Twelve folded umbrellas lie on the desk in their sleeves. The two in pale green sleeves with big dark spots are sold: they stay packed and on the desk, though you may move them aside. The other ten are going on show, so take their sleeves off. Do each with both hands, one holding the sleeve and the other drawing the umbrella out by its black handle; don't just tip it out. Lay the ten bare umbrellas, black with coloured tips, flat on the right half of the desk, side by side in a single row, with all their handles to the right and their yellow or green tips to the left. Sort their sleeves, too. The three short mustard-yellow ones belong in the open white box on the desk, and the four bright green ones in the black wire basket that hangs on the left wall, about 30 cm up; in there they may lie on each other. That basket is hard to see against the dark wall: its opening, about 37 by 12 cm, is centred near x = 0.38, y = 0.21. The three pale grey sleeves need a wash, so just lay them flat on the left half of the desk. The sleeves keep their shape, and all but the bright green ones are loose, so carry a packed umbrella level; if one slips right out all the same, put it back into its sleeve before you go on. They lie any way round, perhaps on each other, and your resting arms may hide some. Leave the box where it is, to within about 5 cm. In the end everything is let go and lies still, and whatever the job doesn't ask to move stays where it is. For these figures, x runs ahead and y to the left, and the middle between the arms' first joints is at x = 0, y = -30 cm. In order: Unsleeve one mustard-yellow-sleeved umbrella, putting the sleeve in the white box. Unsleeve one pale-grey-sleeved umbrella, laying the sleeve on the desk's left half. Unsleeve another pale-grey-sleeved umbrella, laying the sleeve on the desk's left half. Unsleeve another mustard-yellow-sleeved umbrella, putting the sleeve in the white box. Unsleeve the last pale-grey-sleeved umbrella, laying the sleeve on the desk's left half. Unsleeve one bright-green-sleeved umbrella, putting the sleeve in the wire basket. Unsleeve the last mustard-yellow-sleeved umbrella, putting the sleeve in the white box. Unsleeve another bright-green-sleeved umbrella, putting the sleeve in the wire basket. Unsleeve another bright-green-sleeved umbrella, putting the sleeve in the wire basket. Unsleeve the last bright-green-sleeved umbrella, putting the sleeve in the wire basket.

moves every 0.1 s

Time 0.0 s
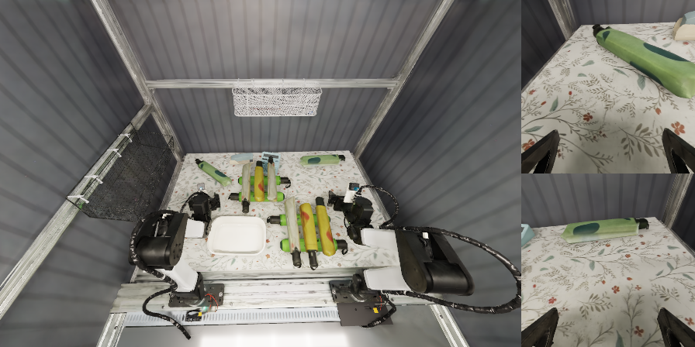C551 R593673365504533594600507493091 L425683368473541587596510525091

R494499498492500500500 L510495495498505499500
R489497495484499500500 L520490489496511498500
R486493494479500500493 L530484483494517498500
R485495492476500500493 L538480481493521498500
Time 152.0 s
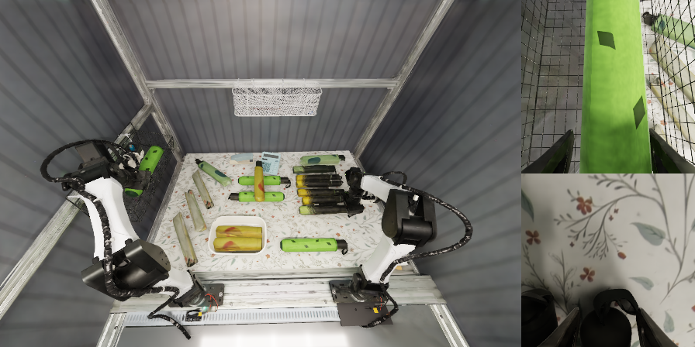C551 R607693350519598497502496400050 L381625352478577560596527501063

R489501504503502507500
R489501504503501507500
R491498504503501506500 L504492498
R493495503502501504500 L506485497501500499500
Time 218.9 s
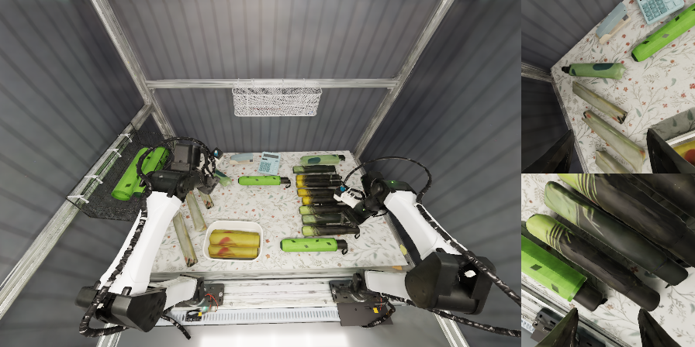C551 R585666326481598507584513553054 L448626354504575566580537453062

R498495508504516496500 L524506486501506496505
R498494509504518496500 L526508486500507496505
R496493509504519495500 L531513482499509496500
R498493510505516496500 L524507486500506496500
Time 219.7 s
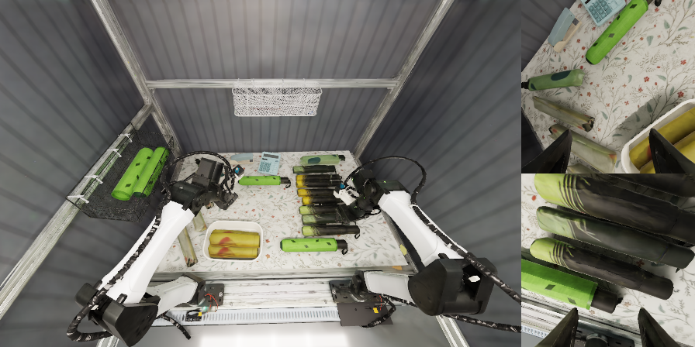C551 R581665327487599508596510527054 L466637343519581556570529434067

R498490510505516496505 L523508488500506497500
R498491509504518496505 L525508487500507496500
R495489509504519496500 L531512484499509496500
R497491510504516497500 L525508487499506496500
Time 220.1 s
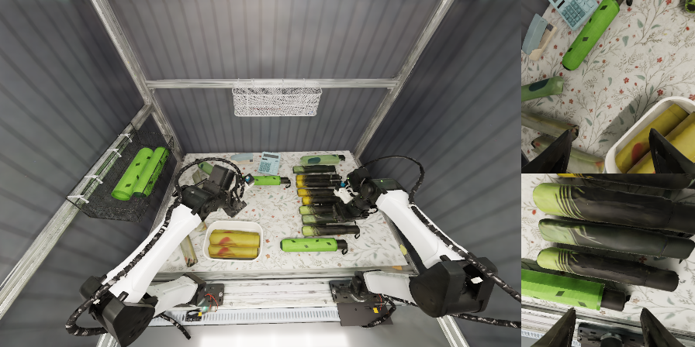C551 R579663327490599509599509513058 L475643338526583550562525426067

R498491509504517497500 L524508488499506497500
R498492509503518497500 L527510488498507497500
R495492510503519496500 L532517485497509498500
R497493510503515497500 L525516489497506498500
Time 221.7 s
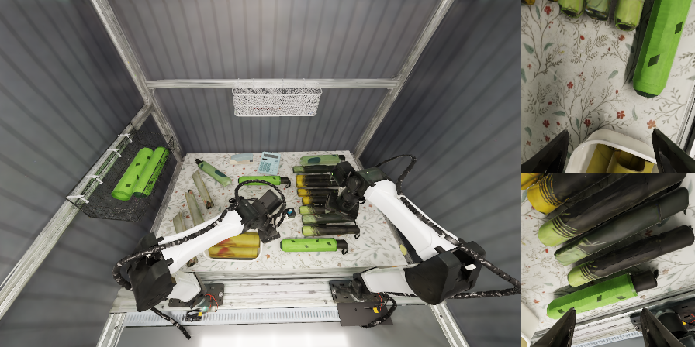C551 R571657328498600504590504456058 L510666318536592517525508404072

R497494509503516497505 L530507491498508498500
R497494508502517497505 L532505491499509497500
R495493508502518497500 L537507489498510498500
R497494508503515497500 L531507489498509498500
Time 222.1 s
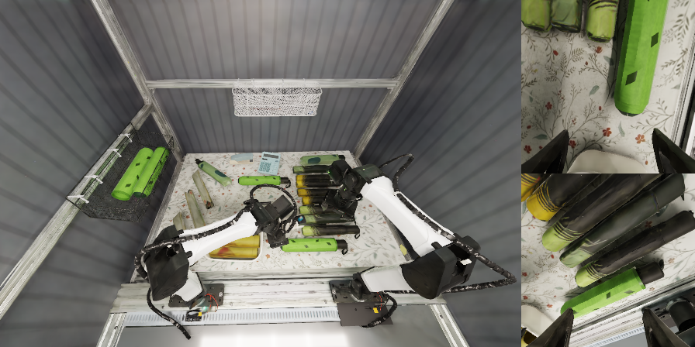C551 R569656328499600502583502444062 L519671313536593509516503401072

R498495508503514497500 L526505492499508499500
R499496507503513497500 L522503494499507498500
R499496508503511497500 L521502496500507499500
R499496508504510497500 L518502495500506499500
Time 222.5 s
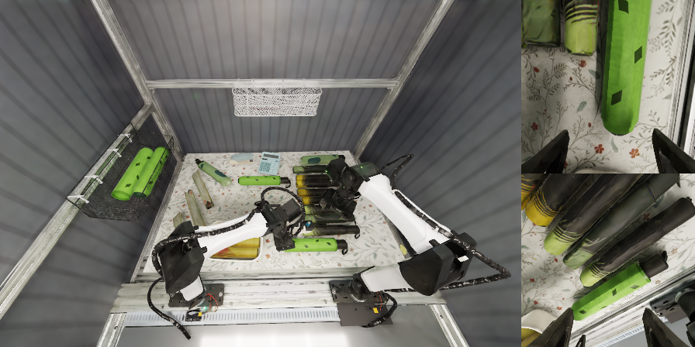C551 R567655328499600501576501435062 L525674311536593504509501400072

R500496508504508497500 L516501495500506499500
R500497508504507497500 L513500496500504499500
R500497508504506497500 L512499498500504499500
R500498508504505497500 L511499498500503499500
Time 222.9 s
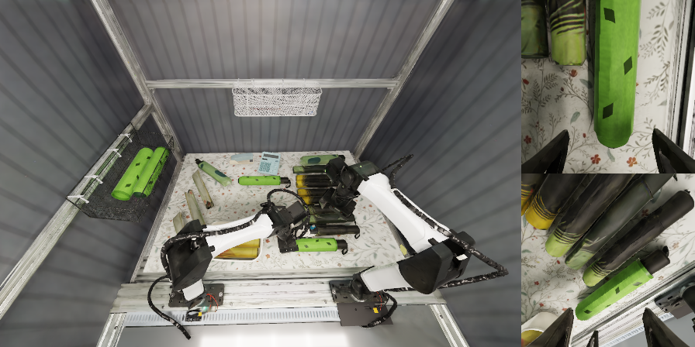C551 R567654328499600500572501431062 L528676309535594502505500400072

R500497508504505497500 L511499498500504499500
R500497508504505497500 L510500497500504499500
R501497508504504497500 L508499498500503499500
R501498508504503497500 L505498499
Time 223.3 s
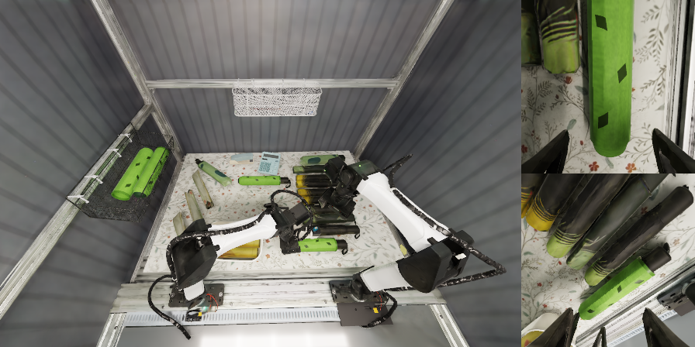C551 R566654328500600500569500428062 L530677308535594500503499400072

R502499508504502497500 L504496501
R502499508504501497500 L503496502
R502499508504501497500 L503496502
R501498507504500497500 L503496502
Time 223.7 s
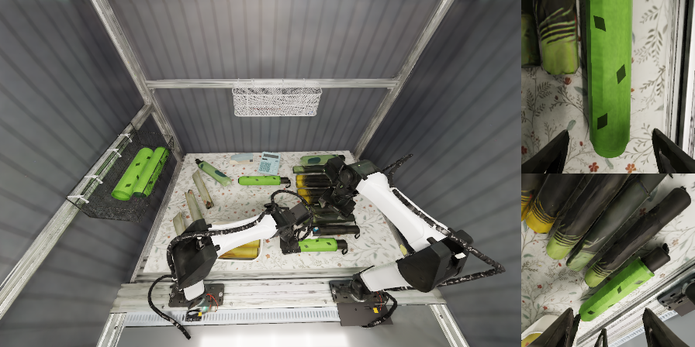C551 R567654329501600501569500427062 L530677308535594500502499400072

R501499507504500498500 L503496501
R500499505503500499500 L502497501
R500500504
R500500502
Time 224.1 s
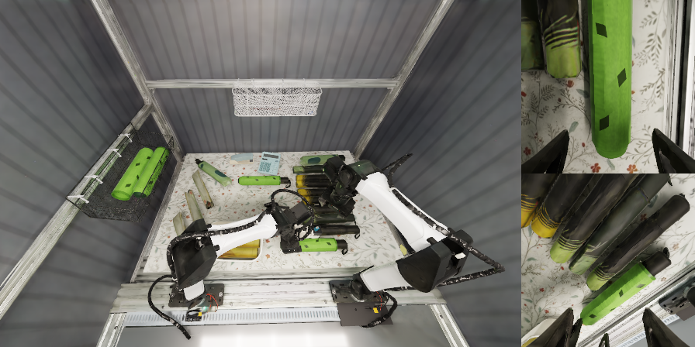C551 R567653330503600503569501427062 L531676308536593500501500400072

hold
hold
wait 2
L504508500
L508516500
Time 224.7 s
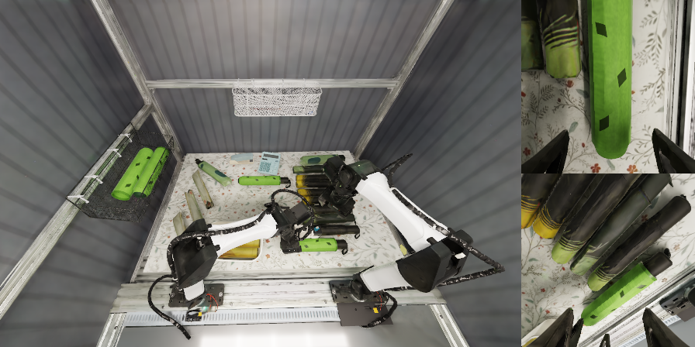C551 R567653330503600504569501427062 L531677308536593500501499400072

L514529500
L518537500
L516533501
L511529501
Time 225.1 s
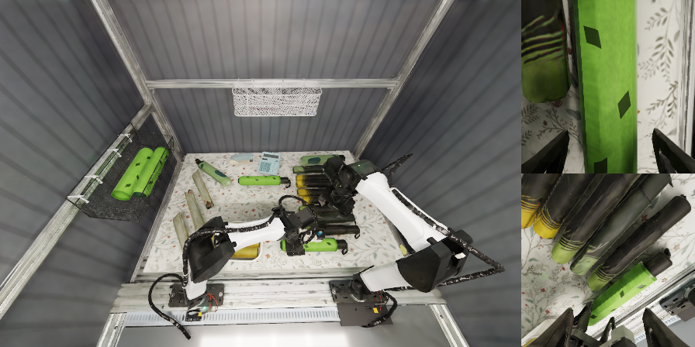C551 R567653330503600504569501427062 L537686308536593499499499400072

L508524502
L505519501
L502517501
L499512500500498501488
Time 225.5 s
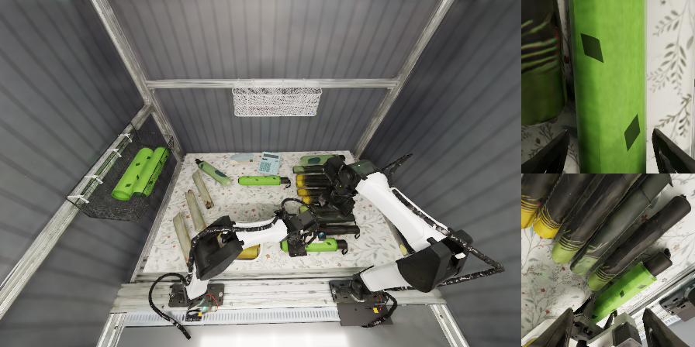C551 R567653330503600504569501427062 L539690308537593499499499400070

L497509500500498501488
L496508499500498501493
L495508499
L495508499500498502500
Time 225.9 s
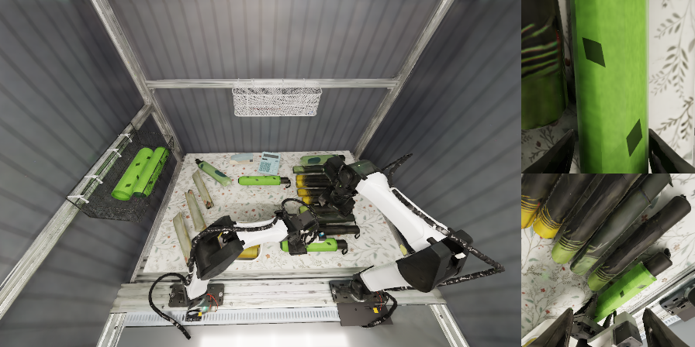C551 R567653330503600504569501427062 L540691308538593499499500400061

L494508499499498502500
L495506499500498502460
L496505500500498502460
L497504501500499501460
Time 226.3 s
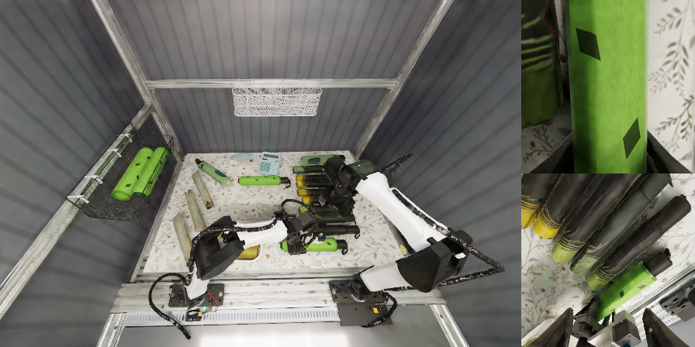C551 R567653330503600504569501427062 L539692308537593499500499400052

L497504501500499501460
L497504500500499501460
R498499499499504500500 L497496501
R496498500499508501500 L497488501
R494497500499511501500 L497473501
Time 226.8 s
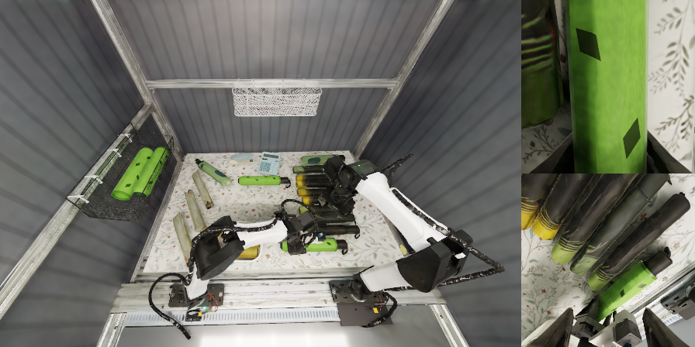C551 R567653330503600504566501425063 L539692308537593499500499400052

R493496501499512501500 L497458501
R493496501499510501500 L497453501
R493496501498510500500 L500442501
R493496501498510500500 L505431502502500495490
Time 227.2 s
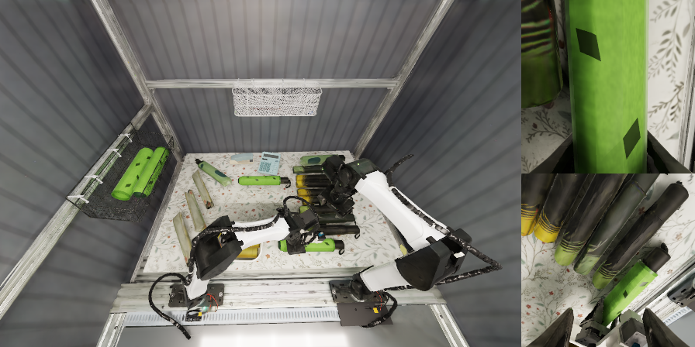C551 R565652330502600503559501419063 L536688307528596497501496400052

R493496501498510500500 L509422503503500493490
R494498500498508500500 L513429505504500490490
R494497500498508500500 L503429507504496488490
R493497500498509501500 L491431508504492489490
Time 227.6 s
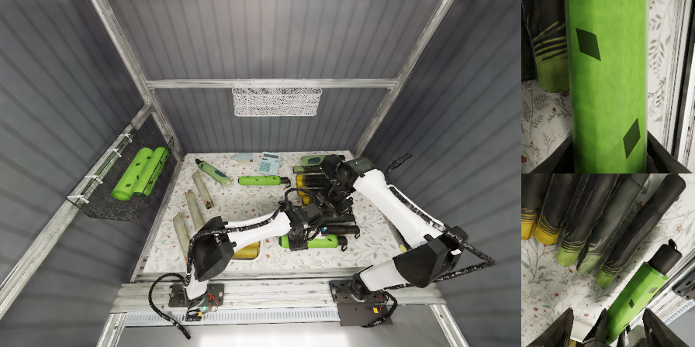C551 R564652331502600502553500415063 L535677307527596498504497400052

R493497501498509501500 L488435508504492490490
R493497501498510501500 L482444513504488490490
R493497500498510500500 L479455517505485490490
R493497500498509500500 L477465517504484490490
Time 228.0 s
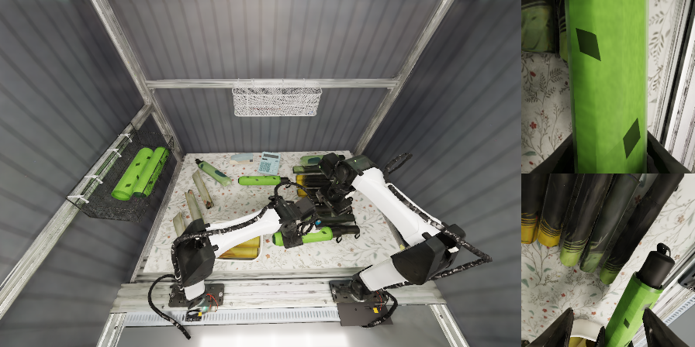C551 R563651331501600501545500411063 L527669309527596502515497401052

R495498500498507500500 L485470513504489491490
R496498500498506500500 L493470512505491490490
R496498500498506500500 L498469512506492489490
R496498500499506500500 L497469512506492488490
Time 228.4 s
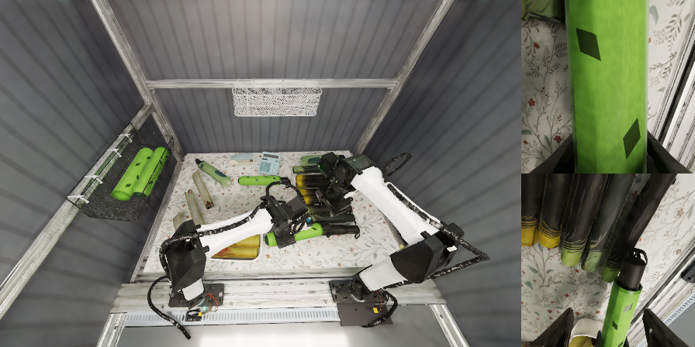C551 R562650331501600500540500408063 L521670310524597503525497403052

R495498500499505500500 L497468514506493488490
R496499500499504500500 L501467515507494488490
R496498500499504500500 L503468514507494488490
R496499500499503500500 L504468513507495488490
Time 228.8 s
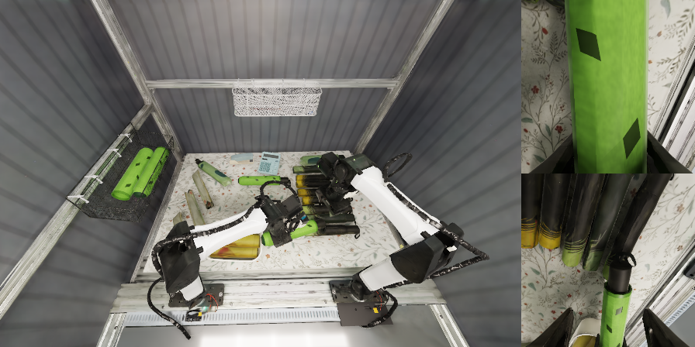C551 R562650331500600500537500407063 L517670311524597505531497405052

R496498500499503500500 L502469513507495488490
R496499500498503500500 L503469513507496488490
R496499500 L506469512507497488490
R497499500 L509469511507498488490
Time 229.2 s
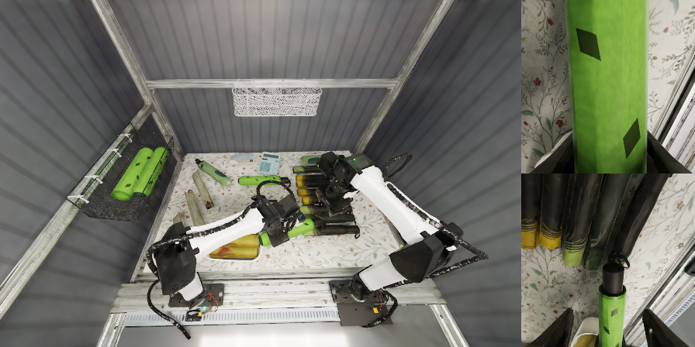C551 R561650331500600500535500406063 L515670312523597506534497406052

R497500500 L511469511507499488490
R498500500 L511469511507499488490
L511469511507499488490
L511469511507499488490
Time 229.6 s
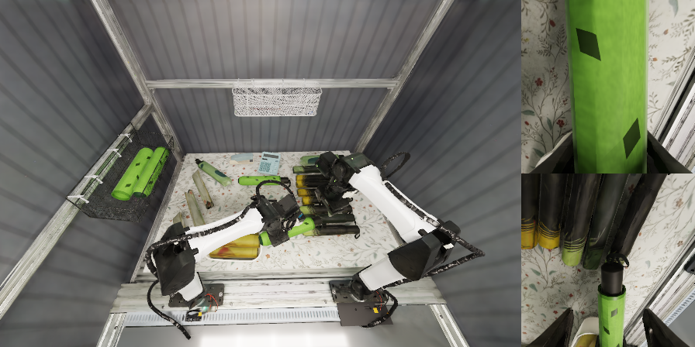C551 R561650331500600499534499406063 L515669312525596507535498406052

L511471510507500489490
L509478507505500491490
L508488505503500495490
L506494503
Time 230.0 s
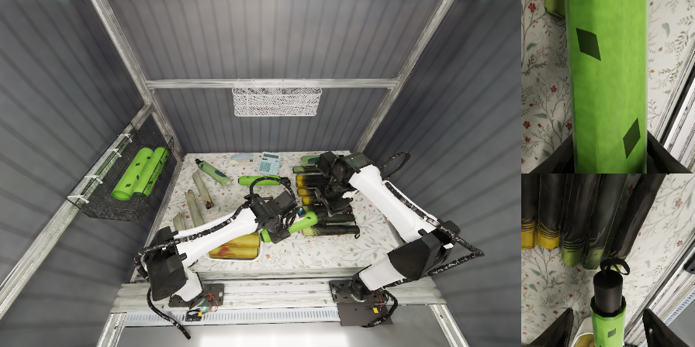C551 R561650331500600499534499406063 L517663314532594512535500407052

L505497502
L504498501
L502501500
L501503499
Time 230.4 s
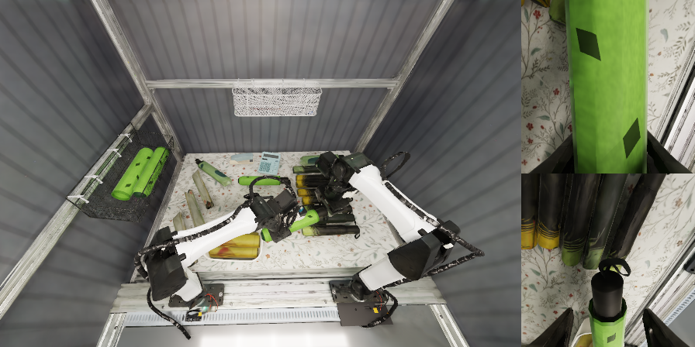C551 R561650331500600499534499406063 L517662315534593513536500407052

L500503499
L500503499
L500503499
L501503499
L500503499
L500503499
L500503499
L500503499
L500502499
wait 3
R497507500
R495515499
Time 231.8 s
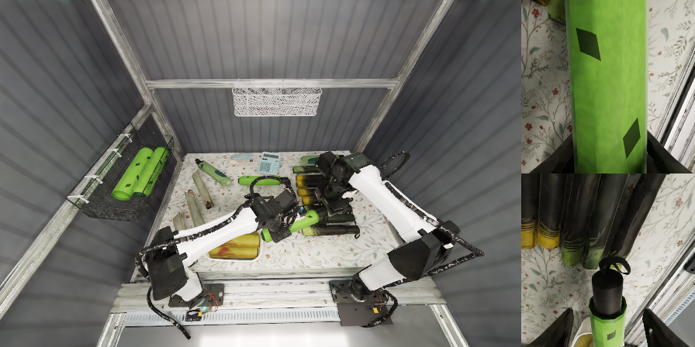C551 R560650331500600499534499406063 L518662315533593513536500407052

R493529499500500501500
R492539499
R492534501502501502500
R492524504504501503500
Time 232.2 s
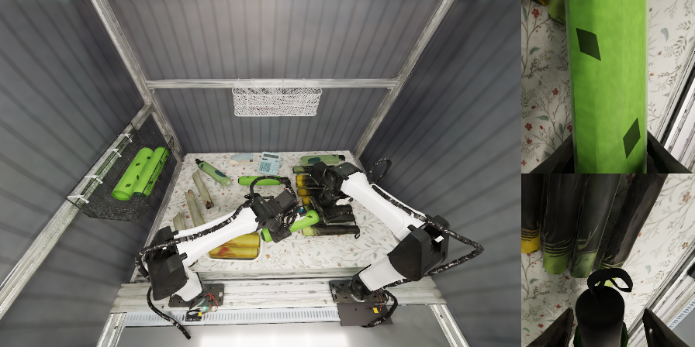C551 R559662329502600494536494407063 L518662315533593513536500407052

R494513506505502503500
R496508505505502503500
R498504503504502502485
R499501501503501502485
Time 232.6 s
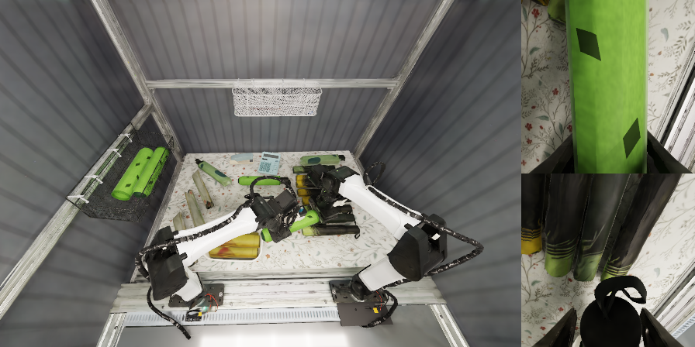C551 R557665330500600496535497406053 L518662315533593513536500407052

R500499500502501502492
R500498499
R501498498
R501498498
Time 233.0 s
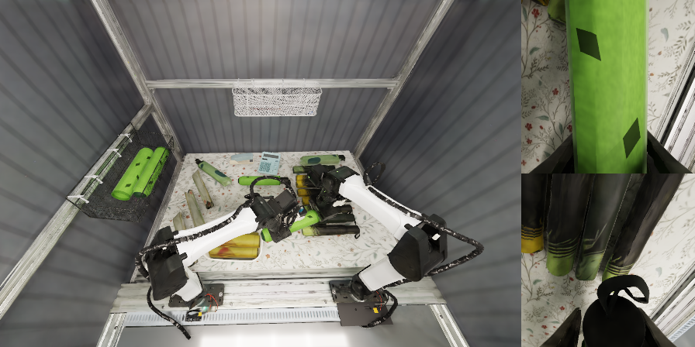C551 R557665330500600497535497406048 L518662315533593513536500407052

R501498499502501501460
R501499499501501500460
R500499501501501500461
R500499501501501500461
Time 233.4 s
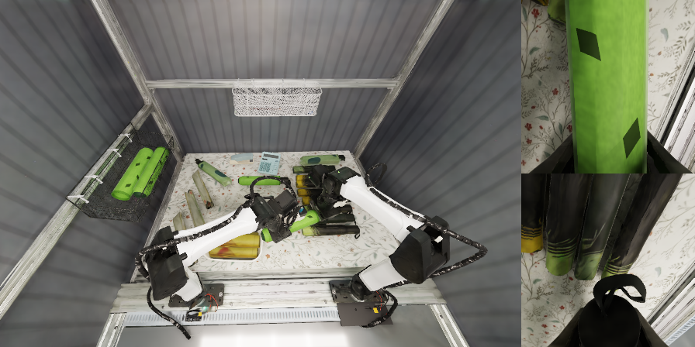C551 R557665330499600498535498406040 L518662315533593513536500407052

R500499501501501500461
R506499503 L497501499
R512500506 L494501498
R523500510 L485501494
R534500514 L475501490
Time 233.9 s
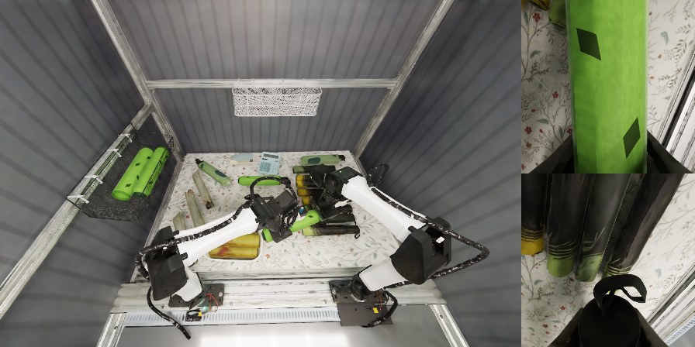C551 R559665330498600498535499406040 L519662315537592514535501406053

R544500518 L461499484
R552500521 L446500478497500505490
R552500520502499494490 L442505476495500510490
R556501522503500491490 L437510473493500512490
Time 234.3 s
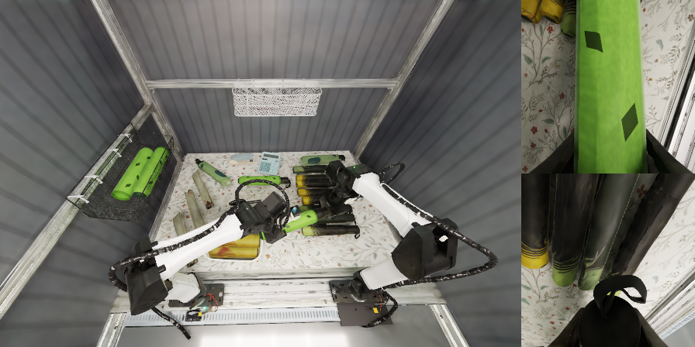C551 R568665333490599496534499406040 L514659314545587519535502406053

R558501523503499490490 L434513472492499513490
R554501523503498490490 L436516473492499514490
R556501525503497490490 L433517470492500515490
R558502525502496490490 L431519468492500515490
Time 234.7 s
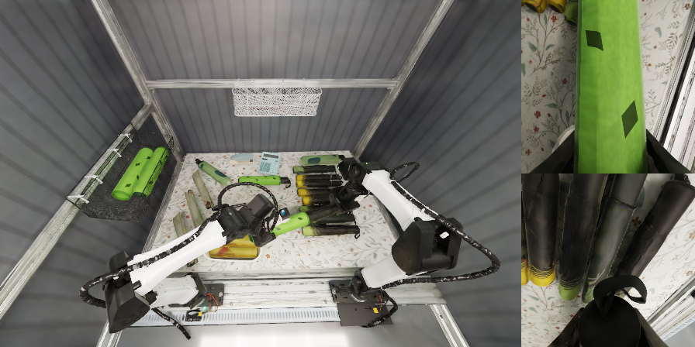C551 R578665337489599496532500405040 L505657311547586520535502406052

R554502524502497489490 L434520469491500515490
R557502525503497489490 L430521467491500516490
R549500522502496493490 L437519469492501514490
R535499517501494498490 L447519473493502511490
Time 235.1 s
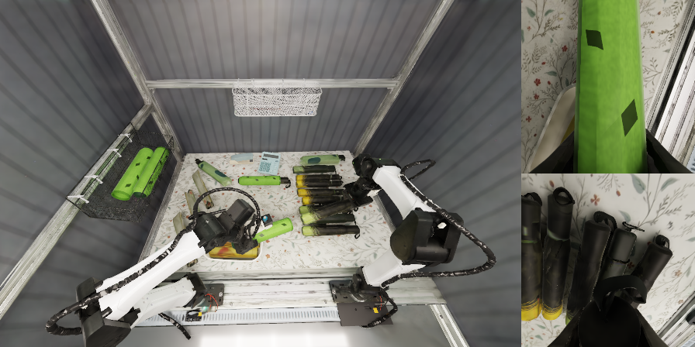C551 R596666344500600499530499405040 L488658305541589519537502407052

R526499511500495501490 L447512479494499510490
R520501505499496502490 L447507485495497509490
R516501502498496502490 L447504488496496509490
R511502496498498503490 L453499495497494510490
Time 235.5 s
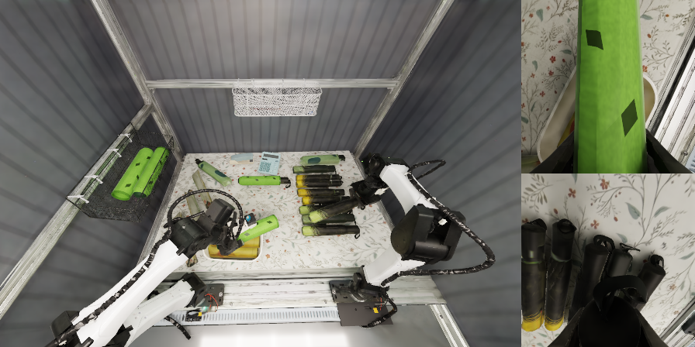C551 R603666345501600499530499405040 L475655306539589525544506410052

R506503490499500503490 L460494501498493510490
R502504483499502503490 L464487509500490509490
R500503485499501503490 L473490506500493508490
R499498485500502503490 L473490508500492509490
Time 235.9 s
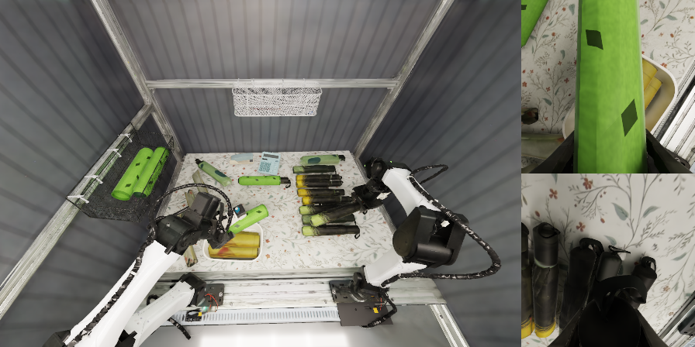C551 R605669341500600497528497404040 L468648311535588533552511415052

R499497486501503503490 L471491510499491509490
R498500481500504504490 L466485516501487510490
R497499485500503504490 L472491510500490509490
R497499486501503504490 L473490508499491509490
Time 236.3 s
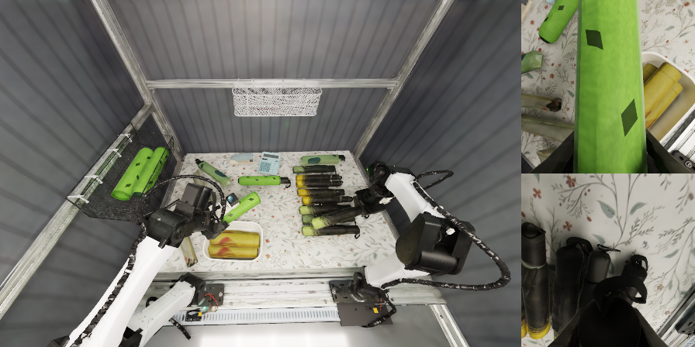C551 R605669336500600497525497403040 L462642318529586542561518423052

R496499486501504504490 L471490510499489509490
R496501483501505504490 L467484517500486510490
R496499487500504504490 L473490510499490509490
R496499488500504504490 L473490510499489509490
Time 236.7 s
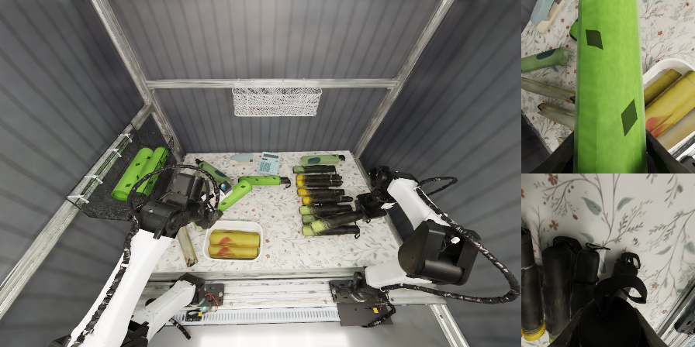C551 R605670332500600497521497402040 L456634325521584550568524431052

R496500487500504505490 L471491511499488509490
R496501483500505505490 L467485517500486510490
R496500486500504505490 L472490511499488508490
R495499488501504505490 L472490511498488509490
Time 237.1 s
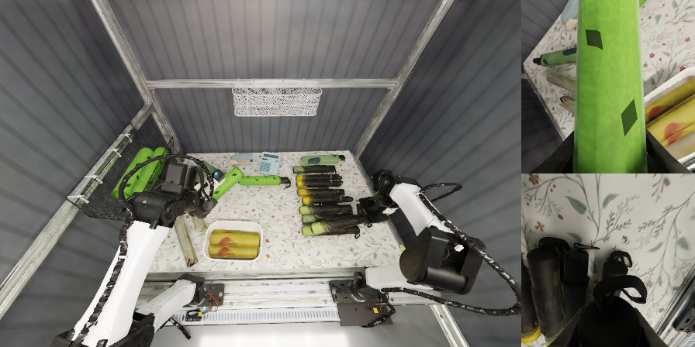C551 R605671327500600497517497401040 L450627332512581557574531441052

R495500488501504505490 L471489512498487509490
R495501485500504505490 L467484518499485510490
R495500488500503505490 L472491512498487508490
R495500489500503505490 L472491510498486508490
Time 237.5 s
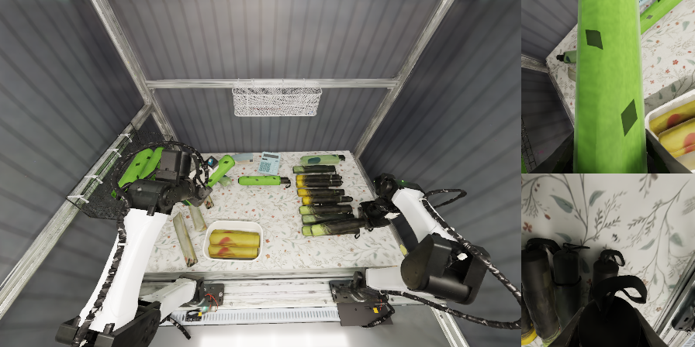C551 R605672323499600498513498401040 L444620339502579562578537450052

R494501488500504505490 L471490512498485509490
R494501486500504505490 L467484517499483510490
R494500489500503505490 L471490512498486508490
R495500490500503505490 L470491511497485509490
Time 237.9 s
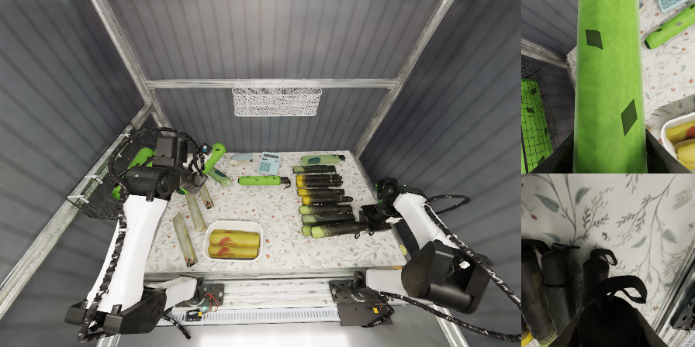C551 R605672320498600498510498401040 L439613346491575566581543461052

R495502489500503505490 L469490511496484509490
R495503486500504505490 L466484517497483510490
R494501489500503505490 L470492510496485509490
R494502491501503505490 L467494507496485510490
